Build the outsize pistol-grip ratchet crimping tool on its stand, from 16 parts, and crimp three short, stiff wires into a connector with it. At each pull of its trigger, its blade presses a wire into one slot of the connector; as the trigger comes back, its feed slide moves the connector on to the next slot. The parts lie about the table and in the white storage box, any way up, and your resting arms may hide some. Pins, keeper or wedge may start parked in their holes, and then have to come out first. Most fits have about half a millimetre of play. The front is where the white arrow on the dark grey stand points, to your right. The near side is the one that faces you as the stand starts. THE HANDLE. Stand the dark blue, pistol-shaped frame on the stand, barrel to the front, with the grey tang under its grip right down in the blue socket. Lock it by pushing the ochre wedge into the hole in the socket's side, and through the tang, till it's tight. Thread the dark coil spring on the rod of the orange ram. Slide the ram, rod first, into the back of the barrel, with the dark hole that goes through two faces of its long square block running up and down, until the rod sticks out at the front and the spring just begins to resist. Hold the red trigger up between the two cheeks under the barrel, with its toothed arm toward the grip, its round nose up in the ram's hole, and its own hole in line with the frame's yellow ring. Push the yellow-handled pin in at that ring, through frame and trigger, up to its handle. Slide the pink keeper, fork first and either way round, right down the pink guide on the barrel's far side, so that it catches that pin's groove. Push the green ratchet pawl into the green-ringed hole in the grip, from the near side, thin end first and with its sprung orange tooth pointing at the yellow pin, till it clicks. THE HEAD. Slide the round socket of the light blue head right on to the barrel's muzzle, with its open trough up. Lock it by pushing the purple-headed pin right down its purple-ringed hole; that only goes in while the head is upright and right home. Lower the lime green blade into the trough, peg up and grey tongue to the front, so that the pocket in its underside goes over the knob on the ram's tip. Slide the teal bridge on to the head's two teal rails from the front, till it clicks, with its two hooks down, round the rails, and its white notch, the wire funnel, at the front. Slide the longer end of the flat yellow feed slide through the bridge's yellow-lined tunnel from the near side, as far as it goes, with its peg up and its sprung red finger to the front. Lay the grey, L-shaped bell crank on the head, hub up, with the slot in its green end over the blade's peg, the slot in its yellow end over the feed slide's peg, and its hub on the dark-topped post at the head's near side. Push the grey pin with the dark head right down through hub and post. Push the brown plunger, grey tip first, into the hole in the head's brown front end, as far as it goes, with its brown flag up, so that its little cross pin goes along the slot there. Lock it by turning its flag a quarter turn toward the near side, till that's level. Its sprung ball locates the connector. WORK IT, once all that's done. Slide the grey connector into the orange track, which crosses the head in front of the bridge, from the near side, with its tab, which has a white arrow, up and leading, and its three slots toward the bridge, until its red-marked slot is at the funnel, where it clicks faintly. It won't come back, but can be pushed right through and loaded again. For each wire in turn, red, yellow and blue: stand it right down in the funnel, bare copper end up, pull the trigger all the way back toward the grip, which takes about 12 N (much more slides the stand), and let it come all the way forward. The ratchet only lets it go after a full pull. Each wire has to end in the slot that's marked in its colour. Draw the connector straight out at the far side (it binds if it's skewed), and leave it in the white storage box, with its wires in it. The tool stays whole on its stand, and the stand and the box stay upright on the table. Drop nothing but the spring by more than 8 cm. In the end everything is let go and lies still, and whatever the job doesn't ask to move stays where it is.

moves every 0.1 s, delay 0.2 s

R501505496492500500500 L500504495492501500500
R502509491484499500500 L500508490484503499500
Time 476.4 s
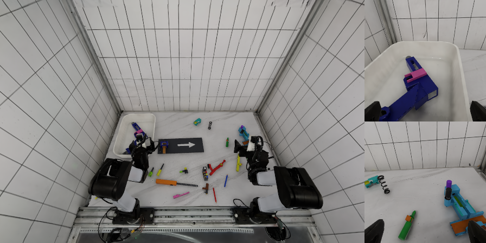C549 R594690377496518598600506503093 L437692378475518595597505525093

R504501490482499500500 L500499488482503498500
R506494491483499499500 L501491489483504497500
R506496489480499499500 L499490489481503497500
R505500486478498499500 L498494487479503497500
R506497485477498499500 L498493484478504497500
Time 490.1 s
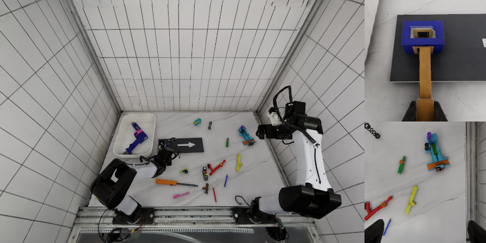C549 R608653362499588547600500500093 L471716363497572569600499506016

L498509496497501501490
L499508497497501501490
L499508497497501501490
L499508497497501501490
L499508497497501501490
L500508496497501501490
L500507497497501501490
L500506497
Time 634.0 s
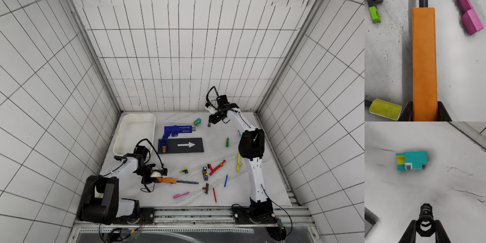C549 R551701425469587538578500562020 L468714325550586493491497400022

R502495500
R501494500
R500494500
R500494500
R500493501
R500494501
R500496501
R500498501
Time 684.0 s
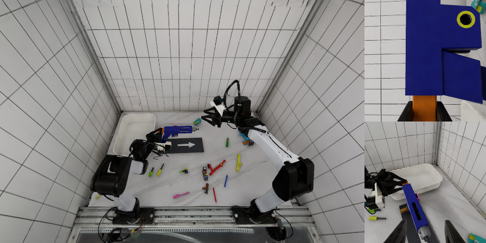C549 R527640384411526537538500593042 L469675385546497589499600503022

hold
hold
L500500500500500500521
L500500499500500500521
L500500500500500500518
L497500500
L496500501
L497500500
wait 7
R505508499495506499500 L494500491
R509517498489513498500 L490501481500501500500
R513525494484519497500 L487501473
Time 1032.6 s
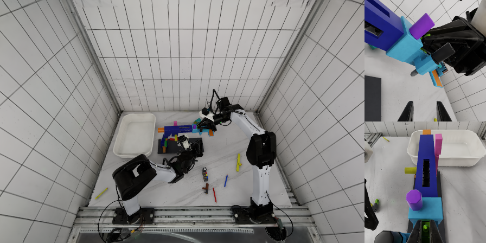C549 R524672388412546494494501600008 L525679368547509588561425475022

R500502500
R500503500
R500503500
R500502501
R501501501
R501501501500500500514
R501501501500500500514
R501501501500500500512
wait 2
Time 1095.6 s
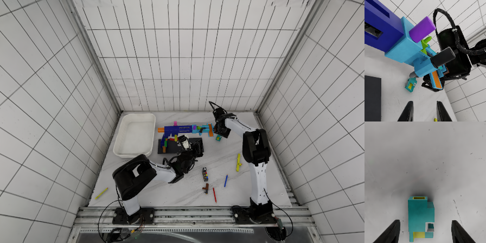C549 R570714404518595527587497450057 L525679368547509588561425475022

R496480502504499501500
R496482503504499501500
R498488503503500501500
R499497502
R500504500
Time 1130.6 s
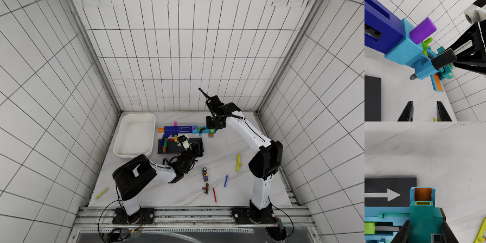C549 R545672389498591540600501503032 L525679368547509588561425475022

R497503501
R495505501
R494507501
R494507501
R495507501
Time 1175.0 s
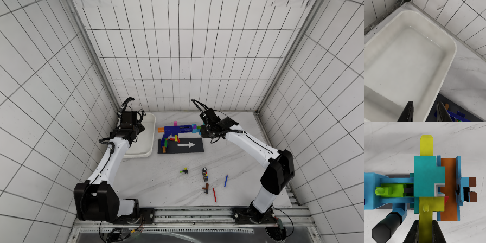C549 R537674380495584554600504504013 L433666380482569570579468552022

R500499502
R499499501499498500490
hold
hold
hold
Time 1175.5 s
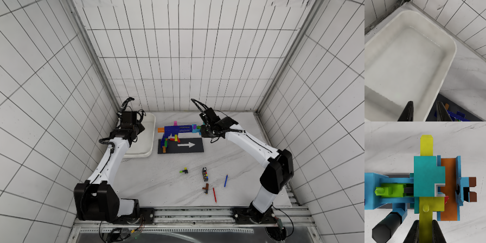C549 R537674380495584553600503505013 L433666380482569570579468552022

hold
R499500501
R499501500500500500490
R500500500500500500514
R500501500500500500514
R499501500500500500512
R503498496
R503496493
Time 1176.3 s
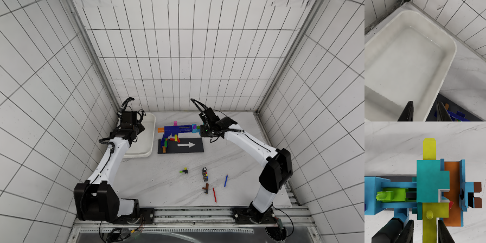C549 R536675381494584554600504505026 L433666380482569570579468552022

R503496493
R503496493
R504496494
R504496494
R504496495
R503496496
R502495497
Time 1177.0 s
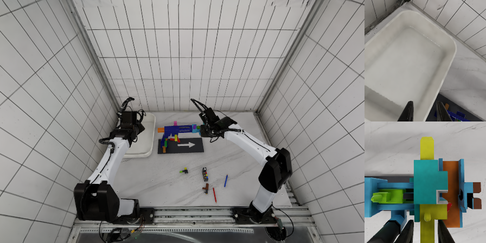C549 R537675381495585553600503505026 L433666380482569570579468552022

R502495499
R501497499
hold
hold
hold
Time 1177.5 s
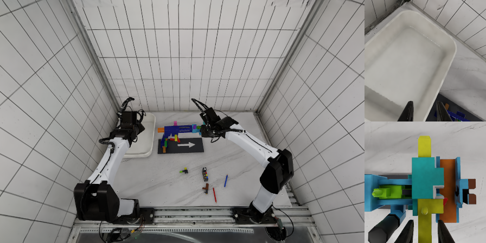C549 R537674380495585553600503505026 L433666380482569570579468552022

hold
R502497491499501500500 L511501499504507501500
R504492481498501499500 L521503497508515502500
R503486475499501500500 L531508491510522502500
R501482473 L537507487512527502500
R502489482 L541505487514530502500
R503497491 L543505487515531503500
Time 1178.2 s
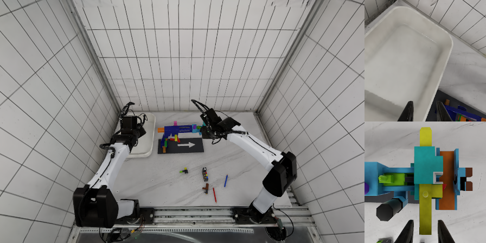C549 R537670374493585553600504506026 L438670377490565575585466540022

R503504497 L544507486515532503500
R502505499 L545507485516532503500
R502505500 L545506483516532502500
R501504500 L546506482516532502500
R501504500 L545504482517532502500
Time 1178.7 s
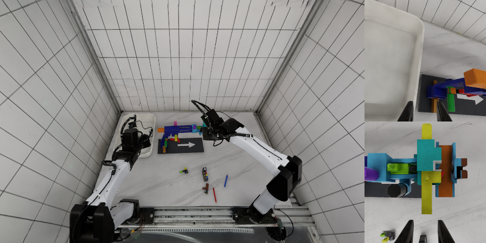C549 R538668371494585553600504505026 L450677370516555582593465505022

R500503501 L544505482517532503500
R500503501 L543505481517531503505
R499503501 L543504480517531502505
R499503501 L542503479518531502500
R499503501 L541503478518530502500
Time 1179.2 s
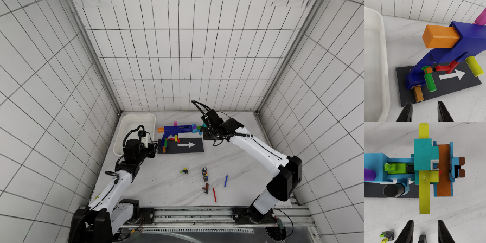C549 R538668371495585553600504504026 L464684363545543578589468467026

R499503501 L541505478518530502500
R499502501 L541508477517530502500
L540509476517530502500
L539507475517530502500
L539507474518530501500
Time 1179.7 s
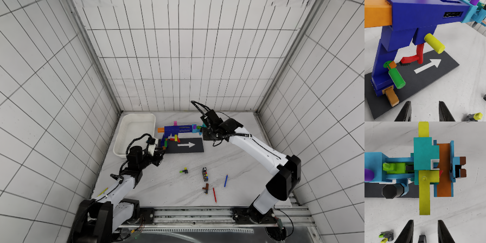C549 R538669372495585552600503504026 L476689357565535568576476440026

L538508473517530501500
L537510472517530501500
L536509471517529501500
L526504476514522500500
L524504476513521500500
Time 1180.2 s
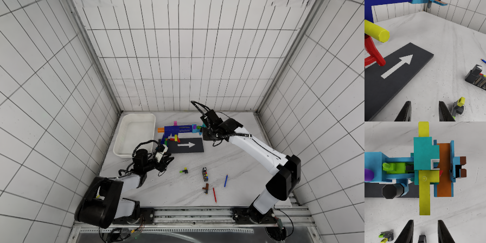C549 R538669372495585552600503504026 L490696350584529546551487415026

L521504478511519500500
L522509477509520500500
L517505481507516500500
L515502484507513499500
L514499487507512499500
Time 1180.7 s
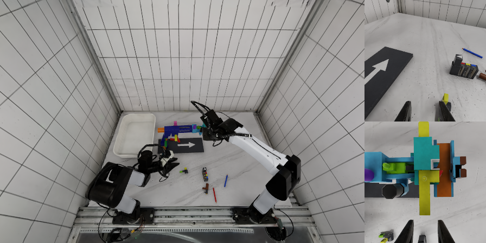C549 R538669372495585552600503504026 L496700345591527533536495407026

L514501488505512499500
L513502488504511499500
L512502488504510499500
L511503487503510500500
L511503488503510500500
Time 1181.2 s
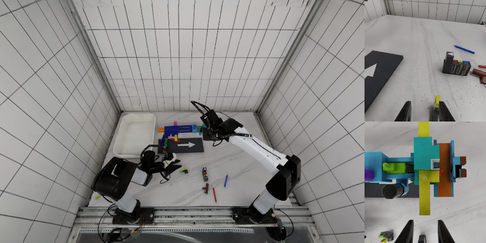C549 R538669372495585552600503504026 L499702343593526527529497404026

L510501489503509499500
L507502489501507499500
L505501490501506499500
L505499491501506499500
L504500491501506499500
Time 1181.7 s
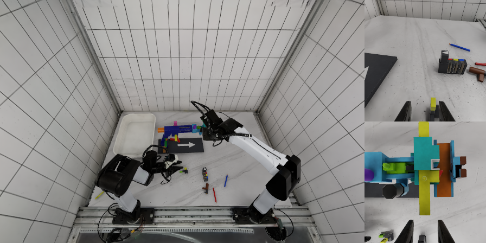C549 R538669372495585552600503504026 L500703343594526524525499403026

L504500491501505499500
L504500492500504500500
L503500494
L501500496
hold
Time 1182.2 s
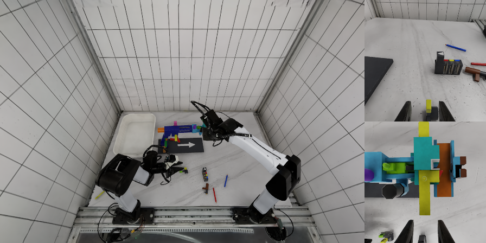C549 R538669372495585552600503504026 L502702341595525520521500402026

hold
hold
hold
hold
hold
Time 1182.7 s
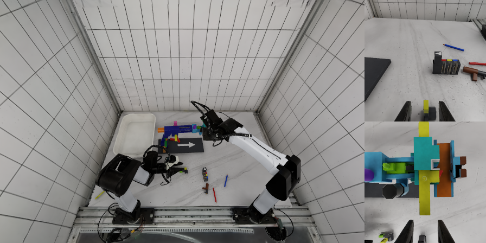C549 R538669372495585552600503504026 L502703340595525519520500402026

hold
hold
hold
L505506503502499499500
L509510505504498498500
L509512507505497498500
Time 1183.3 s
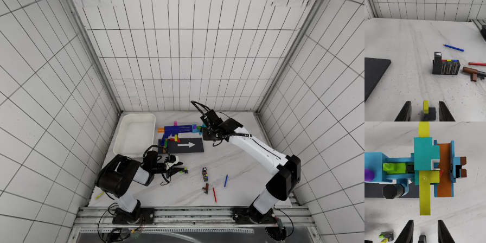C549 R538669372495585552600503504026 L503703340595525519519501402026

L506511508503496499500
L504505509503496499500
L504505508502497499500
L503508506
L503509506499498500500
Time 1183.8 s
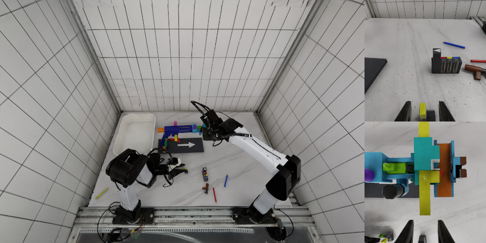C549 R538669372495585552600503504026 L505707340595524519519503402026

L503508506
L504507507
L503505507
L503502508
L502500509
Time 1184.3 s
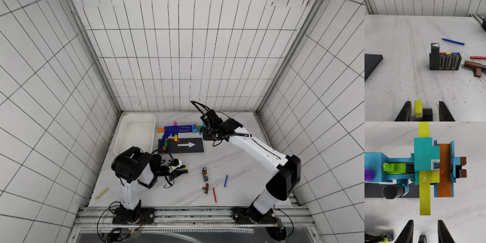C549 R538669372495585552600503504026 L506711339595526518518501402026

L501500508
L501501508
L501501507
L501501506
L500500504
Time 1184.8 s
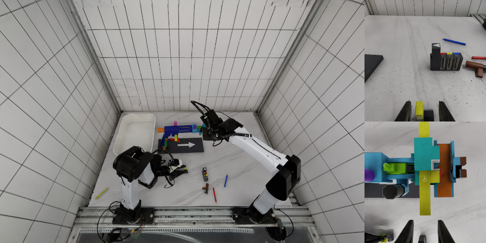C549 R538669372495585552600503504026 L506711341595525519520502402026

L500500502
hold
hold
hold
L500501500499500501474
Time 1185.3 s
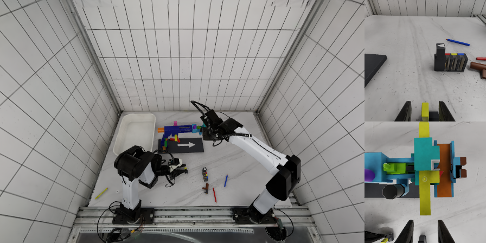C549 R538669372495585552600503504026 L506710341595525521521502402026

L500501500499500501474
L500501500499500501491
L500501499499500501495
L500501499499500501495
L500501499499500501495
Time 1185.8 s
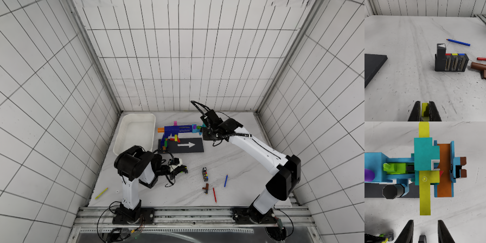C549 R538669372495585552600503504026 L506710342595525521521502402006

L500486499
L499471498
L499472499
L499486498
L499505498496501501495
L499508498496501501495
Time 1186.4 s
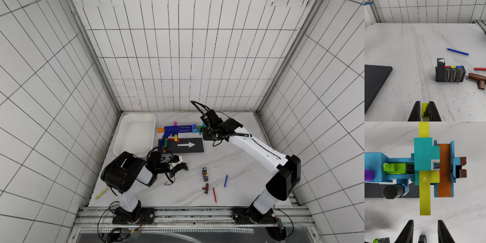C549 R538669372495585552600503504026 L506701342595524521521504402006

L500504500
hold
hold
hold
L501497500
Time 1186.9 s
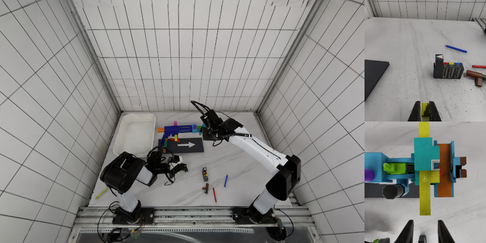C549 R538669372495585552600503504026 L506704341594526520521500402006

L501497499
L501497499
L500498500
hold
hold
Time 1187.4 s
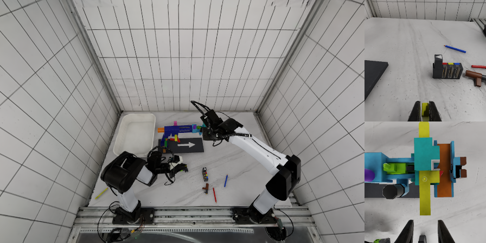C549 R538669372495585552600503504026 L507703341595526519520501402006

hold
hold
hold
hold
R504494495501491497500 L500497498491500501495
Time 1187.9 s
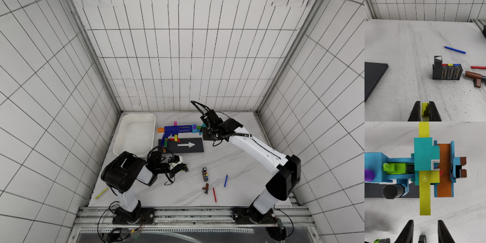C549 R538669372495585552600503504026 L507703341595525519520501402006

R508488490502484493500 L501493495483500503495
R511481484504477491500 L503480495476501503495
R514475479505474491500 L505470495472502502495
R514475475504473490500 L506467494468503503495
R512479475503473489500 L506470491464503504495
R510490480501479490500 L503483488469502504495
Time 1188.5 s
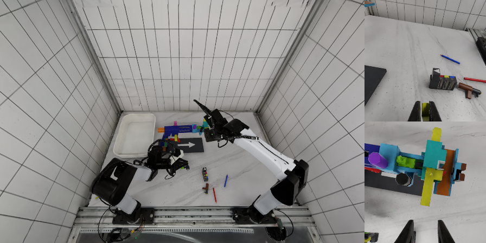C549 R539661368488582556596495528026 L509692343595527513518483403006

R508494480500480491500 L502481487470503504495
R507493480500480491500 L503477488470503503495
R507493481500482492500 L504472491475503502495
R506491480501482493500 L505464491476503501495
R505488479502481493500 L504463490474503501495
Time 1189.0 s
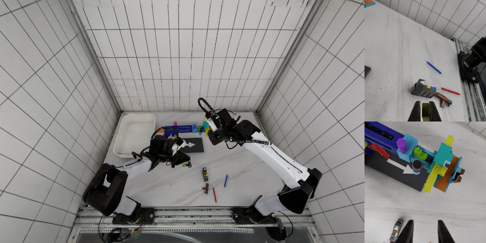C549 R540656363483582555585484550026 L511681344595531502517454413006

R505489481502483494500 L504467490477503501495
R504487480502481494506 L505465490476503501495
R502486479502479493506 L505464489473503502495
R501488482502482495500 L505470490477503502495
R500486480502481495500 L505470491475504501495
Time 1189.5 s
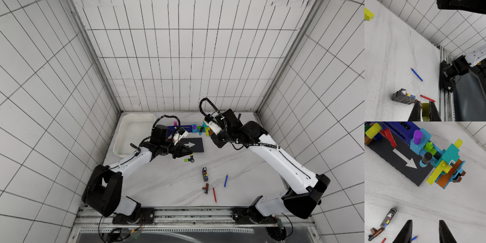C549 R542653358479582553572476565032 L514667345595530494515435426006

R500486478503480494500 L506472491471504502495
R500487481502483495500 L505478491476503502495
R499487480502482495500 L506472494480503501495
R499488480502481495500 L507468495482504500495
R498490481502483495500 L507470498486503500495
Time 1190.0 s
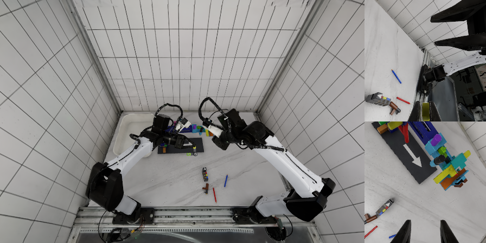C549 R541649354474582551555469577032 L516654346595526485513419442006

R497489479502481495500 L504482495490503501495
R496487477503478494500 L501495491491502502495
R494486475503476493505 L500501491493502502495
R493488473503474492505 L501501493495502501495
R492490473503474492500 L501500493496502501495
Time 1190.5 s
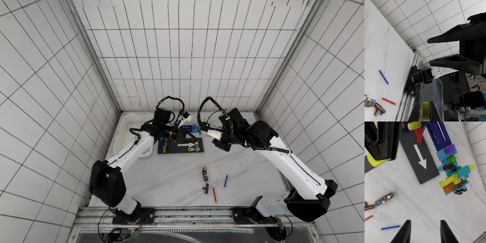C549 R538644349468582548533462586034 L518647347595524482512414450006

R492493474503474491500 L501500494497502501495
R490495475502474490500 L501500495498502501495
R489495476502474490500 L500499497
R487498477502474490500 L500499498
R487501476501474489500
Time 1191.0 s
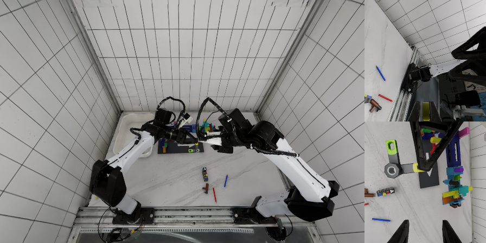C549 R533639341462582543501454589036 L518647346595524480513412453006

R485501477501475490500
R485500480501478492500
R489502483501482493500
R492506487500487495500
R494508490499490496500
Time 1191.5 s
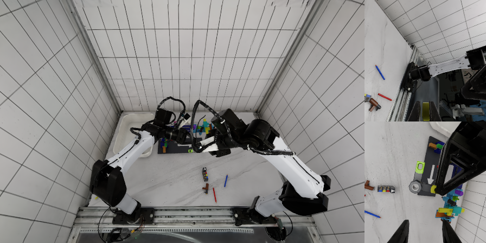C549 R526637335458583536472450582036 L518647346595525479512413453006

R494510492498493496500
R493511493498494497500
R493511494497494497500
R493511495498495498500
R493511495498495498500
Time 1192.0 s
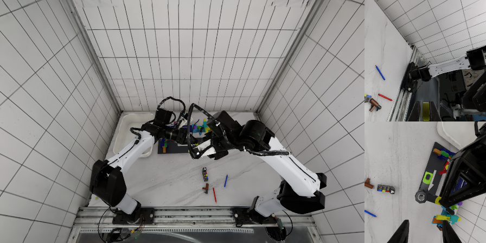C549 R523638333458584534464450579036 L518647346595525479512413452006

R494510495498496498500
R497509496497497498500
R499508497497498498500
R500507497497498499500
R500506497
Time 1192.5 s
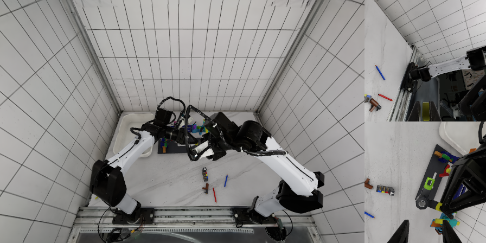C549 R521639333458585533461450577036 L518647346595525479512413452006

R500506496
R501506497
R501504498
hold
hold
